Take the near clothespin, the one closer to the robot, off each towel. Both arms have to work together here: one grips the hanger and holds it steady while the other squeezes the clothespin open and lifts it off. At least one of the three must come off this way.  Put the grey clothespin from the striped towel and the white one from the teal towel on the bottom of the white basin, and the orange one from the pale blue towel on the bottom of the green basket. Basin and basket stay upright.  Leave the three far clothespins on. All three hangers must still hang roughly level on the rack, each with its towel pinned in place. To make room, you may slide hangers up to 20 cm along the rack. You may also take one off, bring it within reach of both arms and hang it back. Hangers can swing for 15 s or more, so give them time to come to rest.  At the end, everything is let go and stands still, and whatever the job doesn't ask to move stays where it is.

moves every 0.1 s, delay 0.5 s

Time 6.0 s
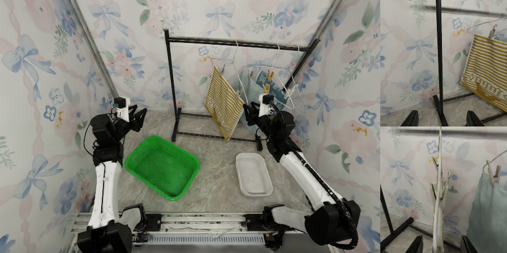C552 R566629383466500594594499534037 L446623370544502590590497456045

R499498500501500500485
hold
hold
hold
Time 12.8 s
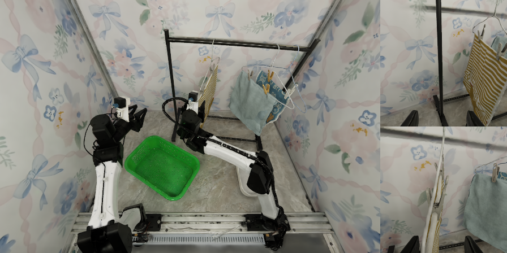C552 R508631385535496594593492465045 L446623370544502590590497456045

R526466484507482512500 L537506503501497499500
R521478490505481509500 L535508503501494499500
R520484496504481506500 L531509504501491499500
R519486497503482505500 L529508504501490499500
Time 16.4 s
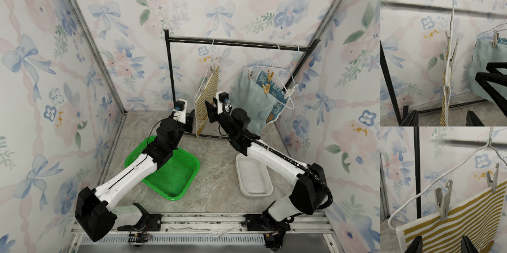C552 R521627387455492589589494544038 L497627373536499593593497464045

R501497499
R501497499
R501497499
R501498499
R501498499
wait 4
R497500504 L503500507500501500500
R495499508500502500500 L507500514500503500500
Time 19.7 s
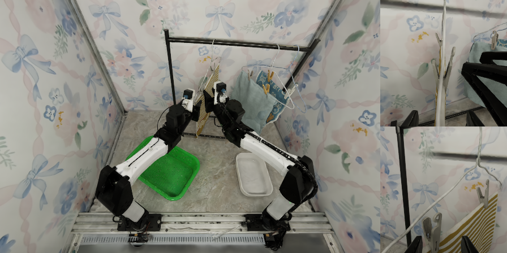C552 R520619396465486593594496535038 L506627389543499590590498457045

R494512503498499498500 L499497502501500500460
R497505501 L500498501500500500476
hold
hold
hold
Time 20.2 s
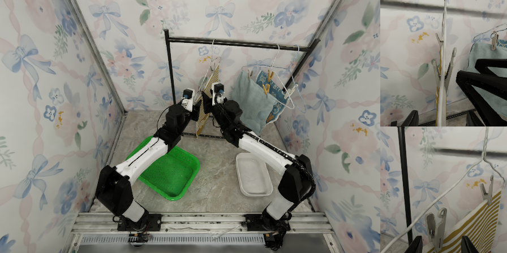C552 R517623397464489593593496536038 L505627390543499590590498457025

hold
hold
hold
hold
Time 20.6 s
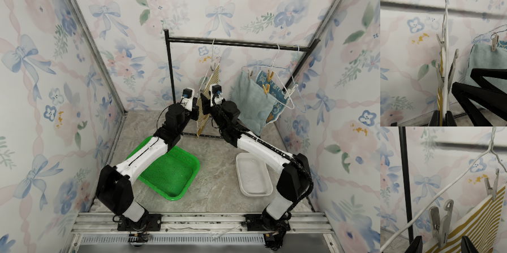C552 R516625397464490593593495536038 L505627390544498590590498456004

hold
R498499503
R495499507502501500500
R494498510
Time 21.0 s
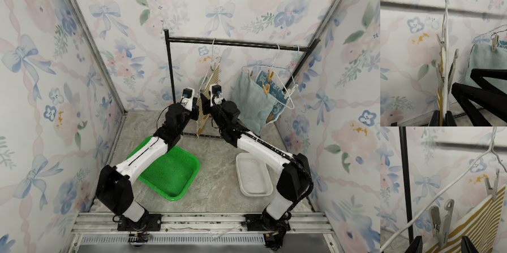C552 R516625397464490593593495536038 L505627390544499590590498456004

R493494511504501501500
R495489510504501502500
R497485510504501502500
R498487510503501502500
R499489510
R500492510
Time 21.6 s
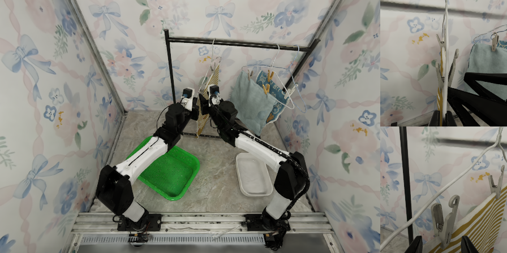C552 R514627400464491593593493536038 L505627390544499590590498456004

R500493511
R501494511
R500494511
R499494509
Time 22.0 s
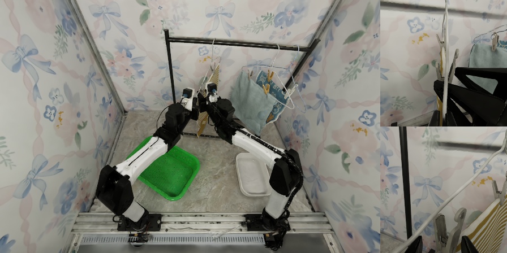C552 R512625403464489593593494536038 L505627390544499590590498456004

R497495509
R497495507 L501501499
R497495506 L502501498
R498495505 L503502498
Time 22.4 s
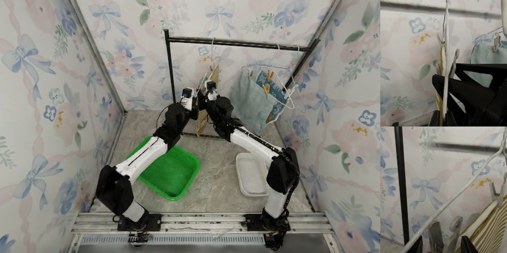C552 R512624405466488593594494534038 L505626390543499590590498457004

R498495504 L503502498
R499495504 L504502498
R499495504 L504502497
R499495504 L504502497
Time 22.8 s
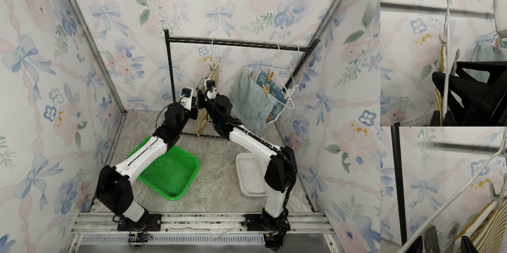C552 R512624407466489593594494533038 L504626391542498591591499458004

R499495504 L504502497
R499495504501498501463 L504502498
R499495504501498501463 L504502497
R501496504501499501483 L503502498
R502497504501500501485 L503502498
R501497503501500501485 L503502498
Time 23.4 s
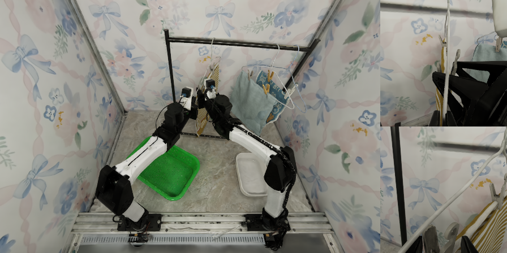C552 R512624407466489593594493533038 L504626391542498591591499458004

R500497502501499501485 L503502498
R500497502 L503502498
R500497502 L503502498
R499497502 L503502498
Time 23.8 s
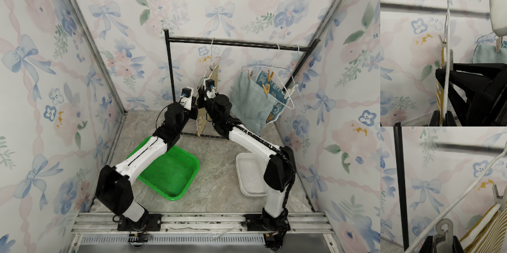C552 R511624407465489593594493535017 L504626391542498591591499458004

R499497502 L503502498
R499497502 L503502498
R499497502 L503502498
R499497502 L503502498
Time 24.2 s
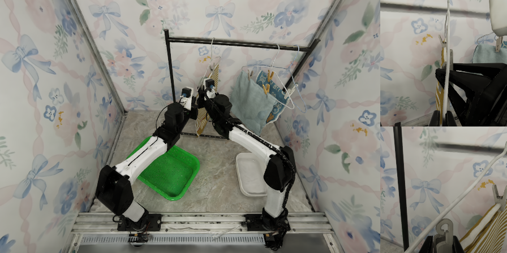C552 R511624407465489593594493535017 L504626391542498591591498458004

R499497502 L503502498
R499497502 L503502498
R499497501 L503502499
R499497501 L503502499
R500497502 L502501499
R500497502 L502501499
R500497501 L502501499
R499497501 L502501499
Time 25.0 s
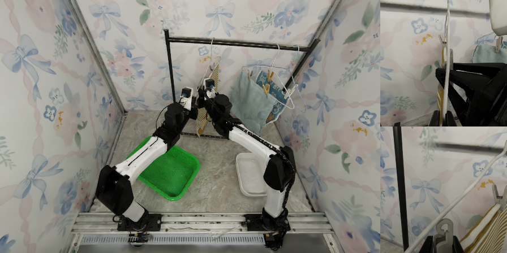C552 R511624407465489593594493535017 L504626391542498591591498458004

R499497501 L502501499
R499497501 L502501499
R499497501 L502501499
R499497501 L502501499
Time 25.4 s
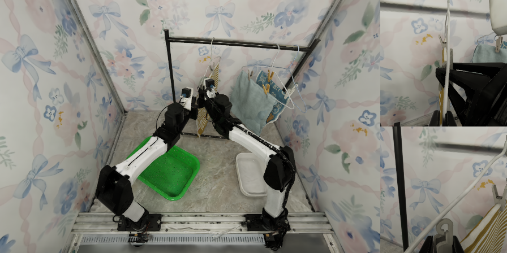C552 R511624407465489593594493534017 L504626391542498591591498458004

R499498501 L501501499
R498498501
R498498500
R498499500
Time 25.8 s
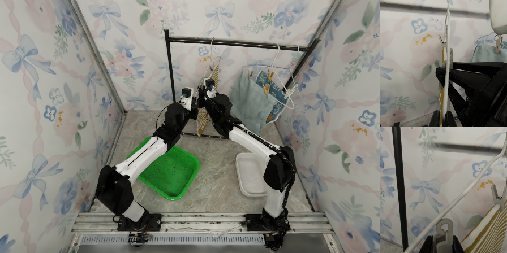C552 R511624408465489593594493534017 L504626391542498591591498458004

hold
R498499499
R499499498502492503490
R499498497504485505490
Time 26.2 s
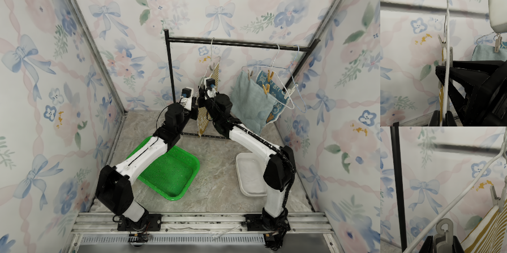C552 R512623408465488593594494534017 L504626390542498591591497458004

R497499495505478507490
R497499492506474508490
R497500490506473508490
R497500489506473508490
R497500489506473506488
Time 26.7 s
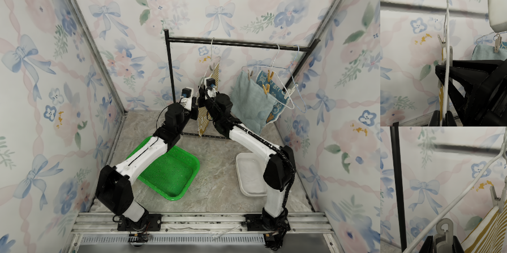C552 R512623409462487592593494537017 L504626390542498591591498458004

R496500489506472505488
R495500488506472504488 L498500501
R495499487506471502490 L498500501
R494499488504473500490 L497500502
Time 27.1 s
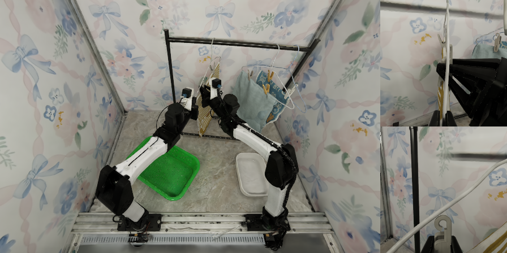C552 R512623408443478579581497558013 L505626390543498590590498457004

R494498489503475498490 L496499502
R495496490501483498490 L497499502
R496494491499490499490 L496499502
R498491491498495500490 L496499502
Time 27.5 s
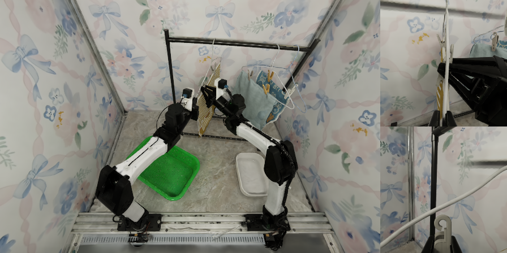C552 R513623408425470559563495577013 L505627390544499590590498456004

R499487493498498501490 L496499502
R501484495 L496499503
R501481496 L496500503
R503479499 L497499502
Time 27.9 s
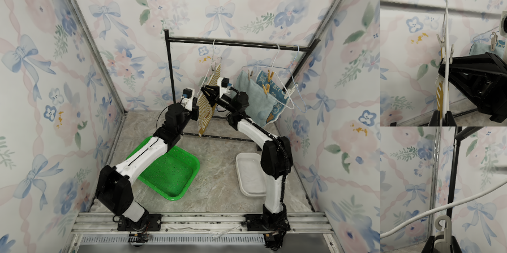C552 R512623407415470542547490588013 L506627390544499590590498456004

R506477502 L497500502
R508477504500502502490 L498500502
R508488508497502501490 L498500502
R508494510496502501490 L495501504
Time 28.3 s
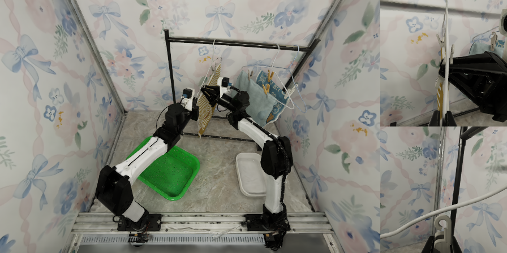C552 R512623406413471540544491589013 L505627390544499590590498456004

R509494511496503502490 L495500504
R507494508496503502490 L496499503
R506496506496503502490 L497499502
R505496505496503501490 L498499502
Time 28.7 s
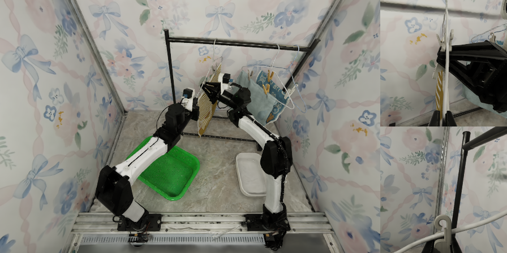C552 R512617406412470538543489590013 L506627389545499589589498455004

R505496504496503501490 L498499502
R505496504496503501490 L498499502
R506496504496503501490 L498499502
R505497504496503501490 L498499502
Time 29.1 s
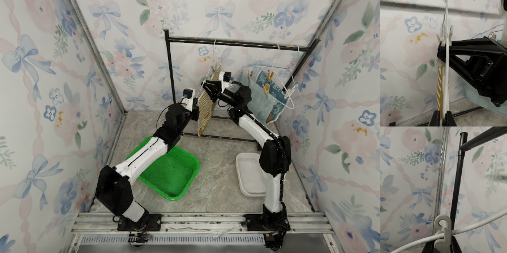C552 R513616408413469537542489590013 L506627389545499589589498455004

R505497504497503501490 L499499502
R504497502498502501490 L499499502
R503496500 L499500502
R502495499
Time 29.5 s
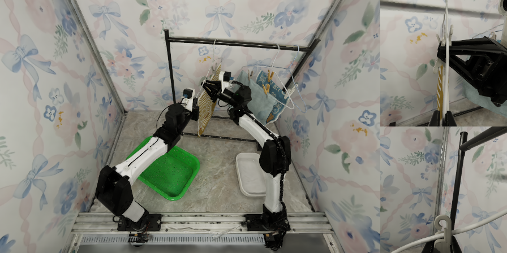C552 R513616408412470538542490590013 L506627389545499589589498455003

R501495497
R501495497
R501495496
R501495496
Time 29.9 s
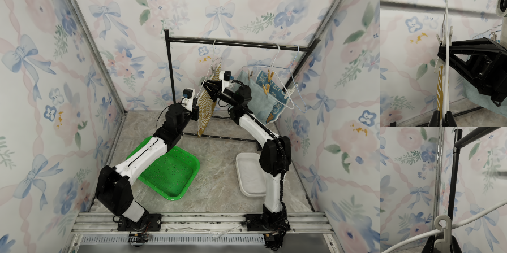C552 R513617409413471540544493589013 L506627389544499590590498456003

R501495497
R500497498
R500497498
R500498498
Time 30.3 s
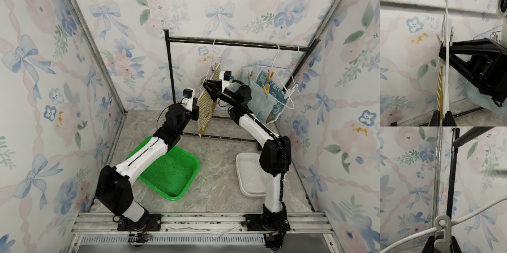C552 R514617410414471541545493589013 L506627390544499590590498456003

R500498498
R500498498
R500498498
R500498498
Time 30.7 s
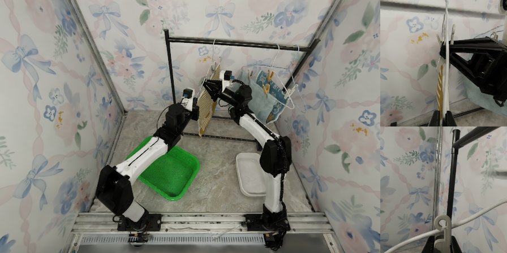C552 R514617409414471541545493589013 L506627390544499590590498456004

R500498498
R500498498
R505498496
R509498494
R518497490
R524496486
R528500485
R529507486
R527519483492502497490
R525528479486505494490
R519528479484506493490
R519527479484507492490
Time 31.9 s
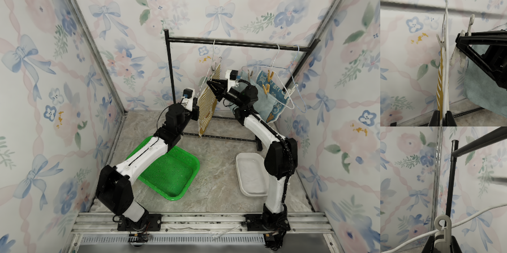C552 R523611404415468541546490588013 L506627390544499590590498456004

R522533483482509491490
R522543491479510491490
R523548493477511490490
R524550492476512489490
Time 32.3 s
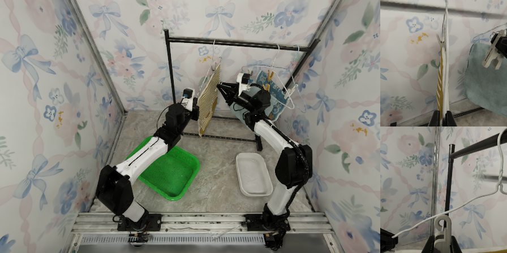C552 R532613395415473546549495587013 L506627390544499590590498456004

R522551493477511490490
R523552490477511489490 L499499500500500500540
R523555489476511489490 L499499500500500500540
R520555492477510490490 L500499499501501500528
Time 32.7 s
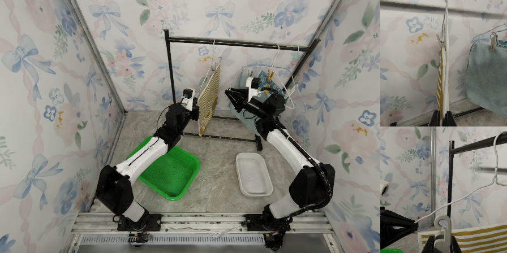C552 R539612385418482554555500583013 L506627390544499590590498456004

R521557490476511489490 L503499498
R522560489475511489490 L504499497
R519558491476510490490 L503500498
R519559490476510490490 L496502484
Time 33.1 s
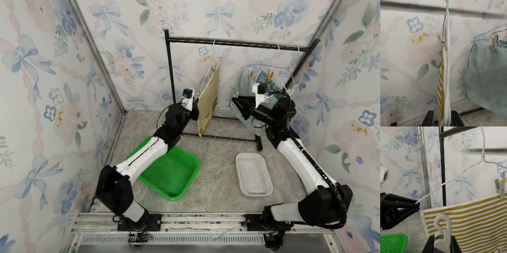C552 R547618377424496564564507576013 L505627390543499590590498457041

R518560489476510489490 L490503471
R518559490477509490490 L485502464
R518559488477509490490 L476491462
R518560487477510490490 L470488464
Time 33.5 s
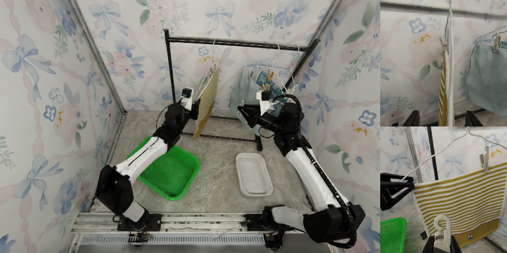C552 R554625371431511572573513568013 L505626390543498590590498457043

R517559487477509490490 L468495469
R516558487478509490490 L464502478498501502500
R515557487478508490490 L461506486496501502500
R515558486478509490490 L459508489495502503500
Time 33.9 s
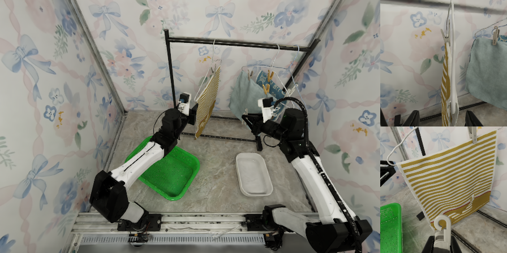C552 R560634366440527575580516558013 L500628383543498590590498457043

R511549490482506492490 L473510491495503503500
R511548489482506492490 L475510489495505502500
R511548487481506492490 L474510489494505502500
R512551485480507491490 L464510490494504502500
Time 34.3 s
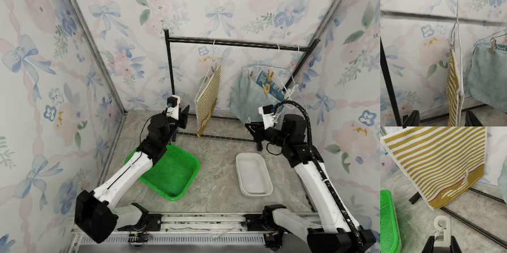C552 R565643360450542576587518547013 L488623376541494591591498459043

R508544487482505493490 L475508490495504501500
R508545486482505493490 L477507488495506501500
R509546484481506493490 L475509489495506501500
R511550481479507492490 L465509489494505501500
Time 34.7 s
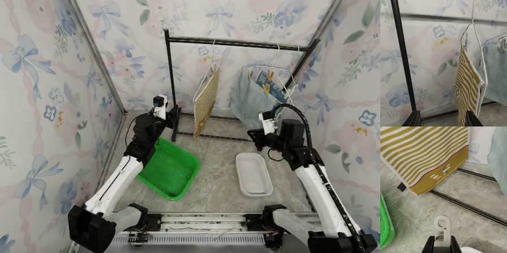C552 R569652357460553575591518537013 L476623375540496592592499460043

R508543484482505494490 L477507489495505500500
R508543484482506494490 L480505487496507500500
R509545482481507493490 L478503487496507500500
R510549480479508492490 L467501487497505500500
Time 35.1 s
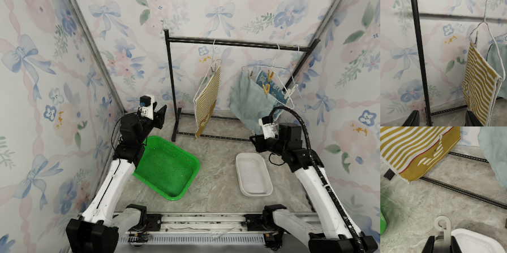C552 R573659353468563571595515529013 L463622374539498592592500461043

R508542483482506494490 L478499488497506500500
R509547482481507493490 L496496489498507500500
R510552482480508492490 L508496491499507499500
R510555481479508492490 L509499494499506499500
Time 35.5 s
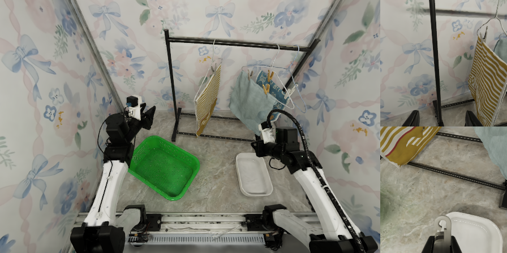C552 R576667349477572566597513520013 L451623373539500592592499461043

R508553484480507493490 L507501495498504499500
R505548488482506494490 L506500496499503499500
R502543491485504495490 L505500496
R501538492487503495490 L503500497
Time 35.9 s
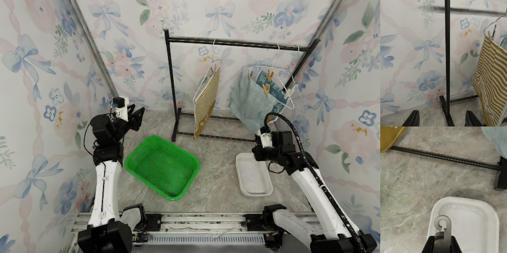C552 R579675345485580559599510512013 L444623371540501592592499460043

R500532494489502496490 L502500497
R499528496491502496490 L501500497
R499526496491501497490 L501499498
R499526496491501497490 L501499498
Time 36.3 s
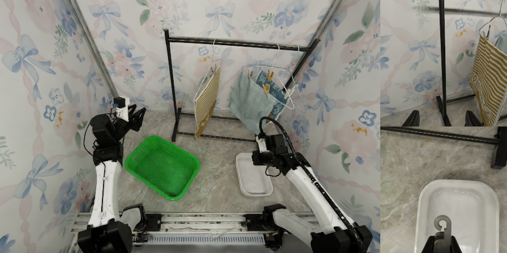C552 R581686342493587549600506504013 L445623371542501591591499458043

R500526495491501497490
R500527495491501497490
R499524494491500497490
R499520495492500497490
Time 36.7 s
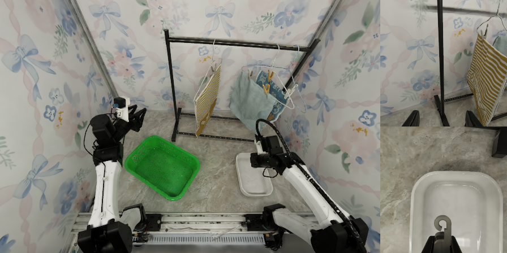C552 R581690342496589546600504501013 L445623370543502590590498457043

R498518495493499497490
R499517494493499497490
R499517494493499498490
R499517494492499498490
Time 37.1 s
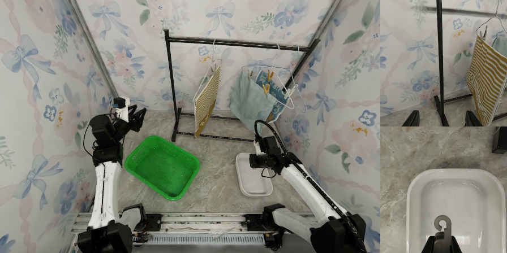C552 R582693342498590544600503499013 L445623370543501590590498457043

R499515494493499498490
R499509495495499499490
R500505496
R501502497
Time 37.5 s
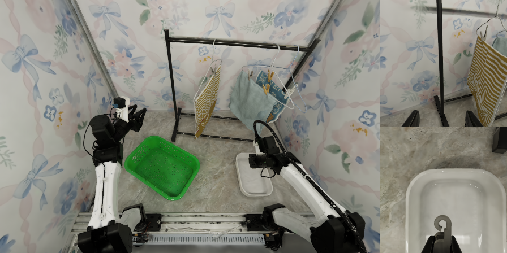C552 R582694342499590543600502499013 L445623370543501590590498457043

R501502497
R501502497
R501501498
hold
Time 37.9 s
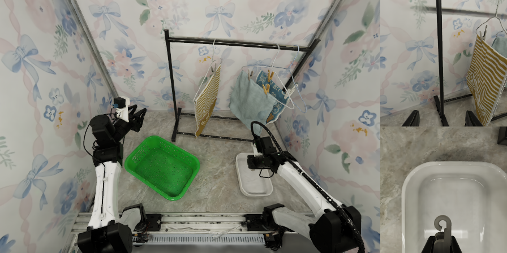C552 R581697341499592539600501499013 L445623370543501590590498457043

hold
hold
hold
hold
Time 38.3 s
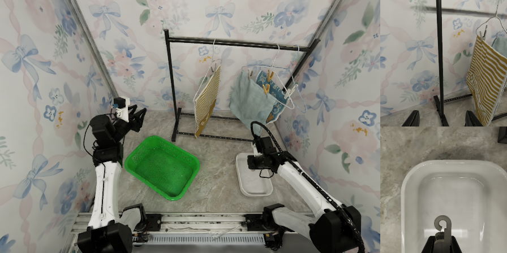C552 R581697340500592538600501499013 L445623370543501590590498457043

hold
hold
hold
hold
hold
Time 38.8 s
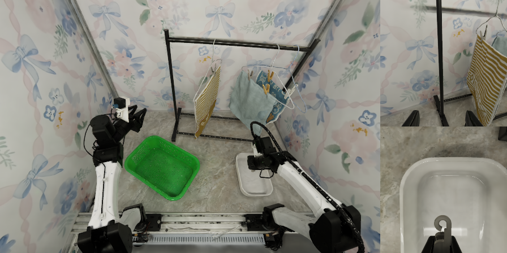C552 R581698340500593537600501499013 L445623370543502590590498457043

hold
hold
hold
hold
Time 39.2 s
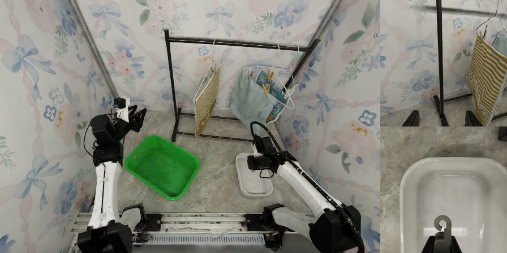C552 R581698340500593537600501499013 L445623370543502590590498457043

R500513501
R500526500
R500537500
R499539502
R498523507504500500490
R497517510506500501490
